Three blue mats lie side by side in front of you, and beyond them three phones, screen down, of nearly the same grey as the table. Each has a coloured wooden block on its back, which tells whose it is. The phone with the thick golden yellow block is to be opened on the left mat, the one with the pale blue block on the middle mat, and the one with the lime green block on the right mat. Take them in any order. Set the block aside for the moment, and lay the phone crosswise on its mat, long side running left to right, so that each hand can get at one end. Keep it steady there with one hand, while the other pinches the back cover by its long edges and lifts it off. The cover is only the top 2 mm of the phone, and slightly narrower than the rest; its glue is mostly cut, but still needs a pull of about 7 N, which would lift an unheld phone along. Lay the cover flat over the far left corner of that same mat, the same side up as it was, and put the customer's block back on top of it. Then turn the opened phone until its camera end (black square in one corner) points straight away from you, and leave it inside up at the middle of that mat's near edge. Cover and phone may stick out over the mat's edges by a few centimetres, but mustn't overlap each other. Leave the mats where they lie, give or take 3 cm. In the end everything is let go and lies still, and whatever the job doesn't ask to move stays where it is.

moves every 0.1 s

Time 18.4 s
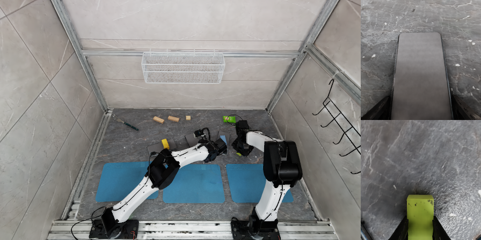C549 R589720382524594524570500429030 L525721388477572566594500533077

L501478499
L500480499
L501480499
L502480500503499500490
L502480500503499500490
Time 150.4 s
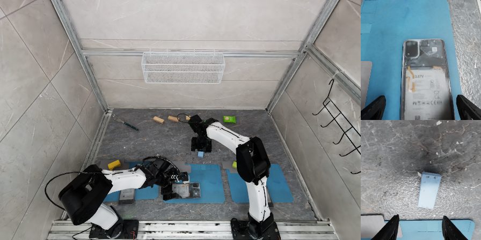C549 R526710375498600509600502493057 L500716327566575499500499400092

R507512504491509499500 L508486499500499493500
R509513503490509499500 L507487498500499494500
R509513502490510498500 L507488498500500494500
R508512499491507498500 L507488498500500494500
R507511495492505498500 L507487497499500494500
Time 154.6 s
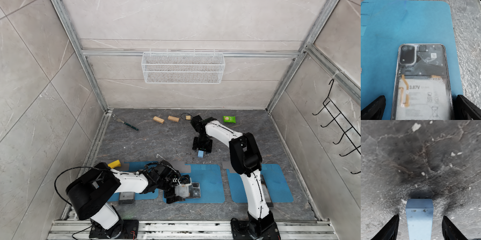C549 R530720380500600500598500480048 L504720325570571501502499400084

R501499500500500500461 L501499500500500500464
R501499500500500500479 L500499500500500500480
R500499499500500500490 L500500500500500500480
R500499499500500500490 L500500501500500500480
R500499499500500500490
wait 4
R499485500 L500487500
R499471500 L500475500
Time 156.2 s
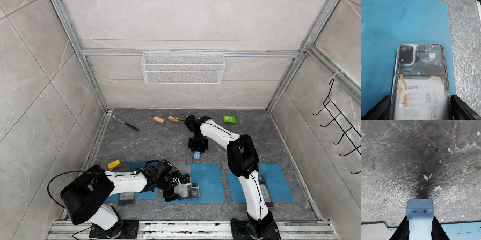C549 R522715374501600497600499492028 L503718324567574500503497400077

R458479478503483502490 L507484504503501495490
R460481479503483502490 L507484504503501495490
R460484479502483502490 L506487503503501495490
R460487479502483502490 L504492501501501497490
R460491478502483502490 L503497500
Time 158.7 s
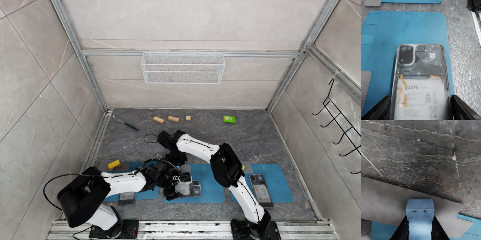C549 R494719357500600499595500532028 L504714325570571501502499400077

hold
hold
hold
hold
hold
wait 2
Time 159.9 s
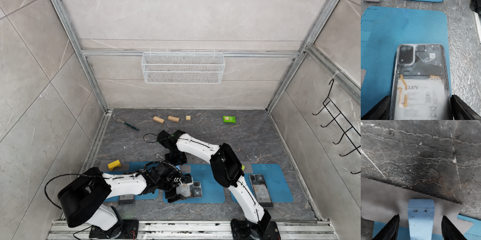C549 R493719357499600500595501533055 L505715323569572504508497400077

R501487500 L503493508502477499490
R501474500 L504490511503476499490
R509467500501501500500 L504490513503475498490
R519467499501502500500 L504491513503475498490
R535474498502503499500 L502492513503474498490
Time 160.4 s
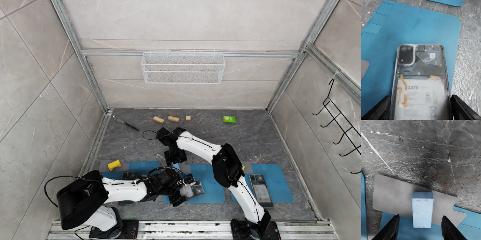C549 R494714357499600500595501533055 L508715322565573518529497404077

R543473499504504501500 L502492513504474498490
R548474505507505502500 L502492514504474498490
R545477511509505504500 L501492514504473498490
R541482512510505504500 L501492515504473498490
R540486511510504504500 L502492516504473498490
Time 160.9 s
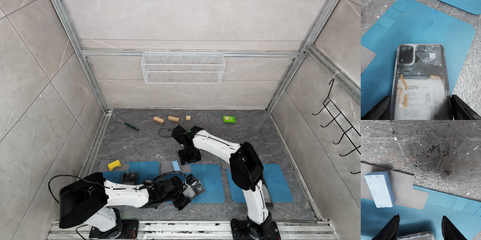C549 R512709356500600503596499527055 L509716321559574532550497414077

R541486511510504504500 L503491517504473498490
R541485511511504504500 L504489518505472498490
R541484512511504504500 L503489517505472499490
R540485511511504503500 L500492515505472500490
R541486510510504503500 L497494515505472501490
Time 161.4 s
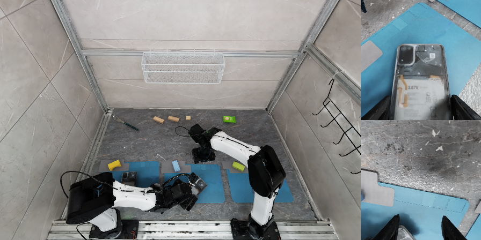C549 R529706359498599510598500521055 L513715322551573545569496428077

R542488509510504503500 L495494515505472501490
R543488509510504502500 L494494515505472502490
R542488509511503502500 L493493515505472502490
R541488509511503502500 L492493514506472502490
R542488508510503502500 L490494514506472503490
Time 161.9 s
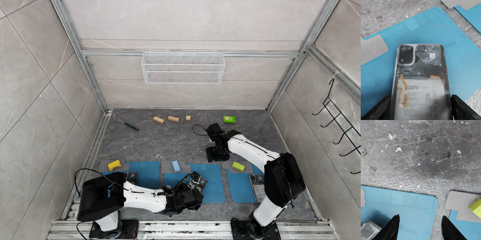C549 R546705360497598518599500514055 L516714323539574555585494447077

R542489509510503501500 L489495513507472504490
R541489508510503501500 L488495513507472505490
R541490507510503501500 L486495513508473505490
R541490506510502501500 L484495513508473506490
R541490507510502501500 L482496513508474506490
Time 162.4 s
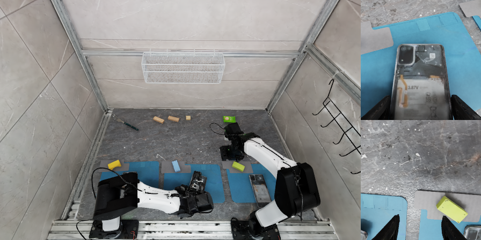C549 R563702362499597526600499507055 L520715323525576561595493470077

R539490507510502502500 L482496512509474507490
R539491507510502502500 L481500511509476508490
R538491506510502502500 L481503511510478508490
R524492505509500501500 L478501511510484509490
R521493505509499501500 L477500511511487509490
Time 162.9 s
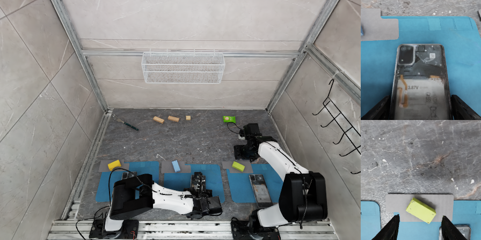C549 R579701364501595532600499501055 L522718324513576564599491491077

R520494506508499501500 L475502510509489510490
R522494505508500501500 L475504510509491511490
R517493505507501501500 L474504510508492512490
R512493504507500501500 L474504509508494513490
R510494504507500501500 L474504507507495513490
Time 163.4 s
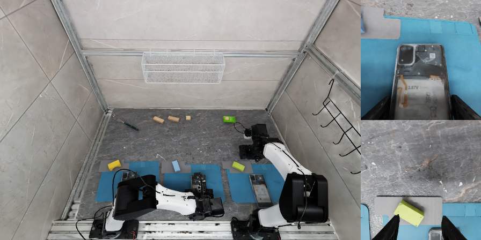C549 R586701365501594535600499501055 L523718324511574566599489497077

R512494503507500501500 L473504507506496513490
R512494503507501501500 L473504506506497513490
R510493503507500501500 L473504506506497513490
R508493504507500501500 L473505506506497513490
R509493503507500501500 L473505506506497513490
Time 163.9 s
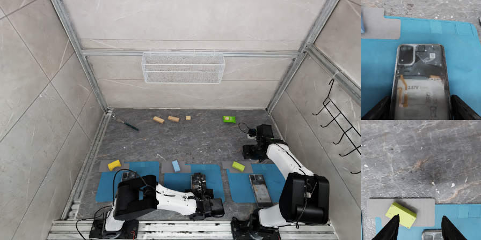C549 R590701365501593537600499499055 L523718324510574567599489497077

R508493503507501501500 L473505506506497513490
R505494502506501501500 L473505507506496513490
R502493503506500501500 L472505507506496513490
R500493502506500501500 L473505506506497513490
R500494502505500501500 L474504506505497512490
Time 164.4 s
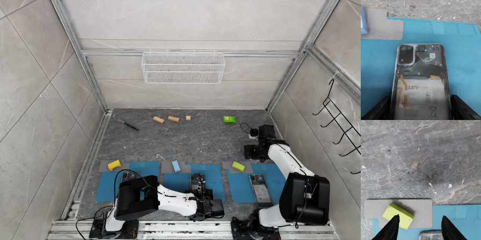C549 R591701365501593538600499499055 L522719325508572569600491498077

R501494502505500501500 L477503505503498511490
R501494502505500501500 L482501504502499509490
R501494502505500501500 L487500503501499507490
R500496502503500500500 L491499502501500505490
R500498502 L495498502501500503490
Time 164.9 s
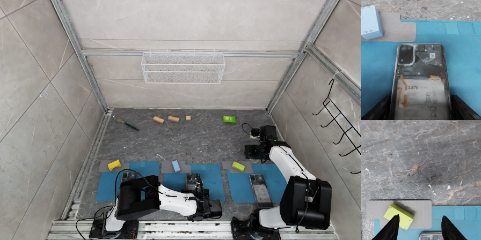C549 R592700366500591542600500499055 L517720326501572570600499500077

L498498501
L500498501
L501498501
L501498501
L501498501
L501498501
L501498501
L501498500
L501498500
L501498500
L502497500501501500517
L502497500501501500517
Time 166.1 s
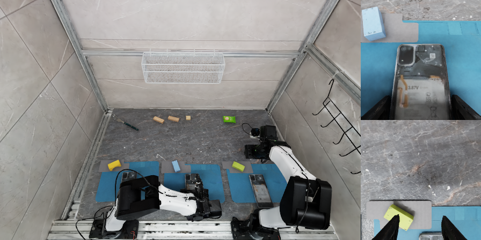C549 R592699366500591542600500499055 L516720326499571571600501500085

L502497500500501500514
L504500498
L505489497497500497500
L505477496497500497500
L506466496497500497500
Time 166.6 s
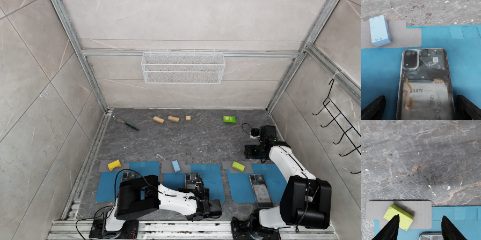C549 R592700366500591542600500499055 L515717327497569572600504500092

L507456497497500495500
L506454496497500496500
L502457496497500497500
L501472496497500499500
L499485495497500499500
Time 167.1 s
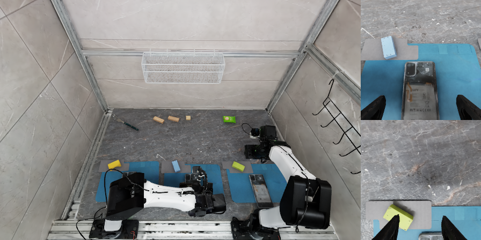C549 R592700366501591542600500499055 L516703327499569572600501500092

L500494495497500499500
L502496495497500498500
L504496496497500497500
L505496496497500496500
L505496496497500496500
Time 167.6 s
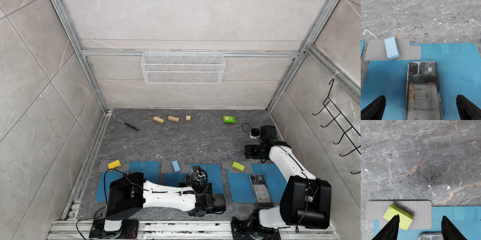C549 R592700366501591542600500499055 L516702327498570572600503500092

L504497496498500496500
L503498497498500497500
L502499498
hold
hold
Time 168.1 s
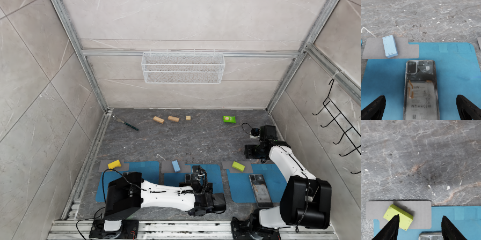C549 R592700366501591542600500499055 L516701326500571570600501500092

hold
hold
hold
hold
hold
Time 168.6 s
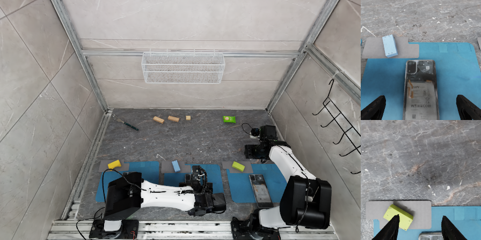C549 R592700366501591542600500499055 L516701326500571570600500500092

hold
hold
hold
hold
hold
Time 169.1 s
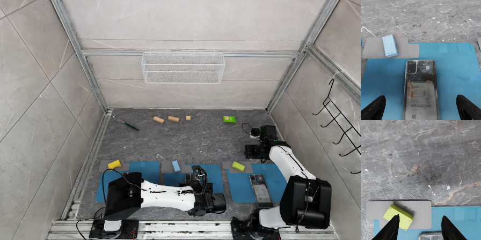C549 R592700366501591542600500499055 L516701326500571570600500500092

hold
hold
hold
hold
hold
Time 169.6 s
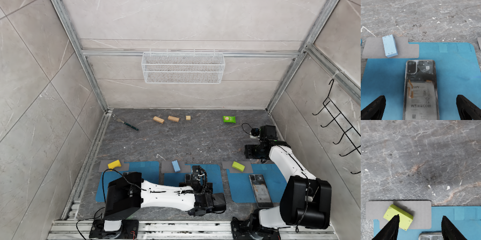C549 R592700366501591542600500499055 L516701326500571570600500500092

done
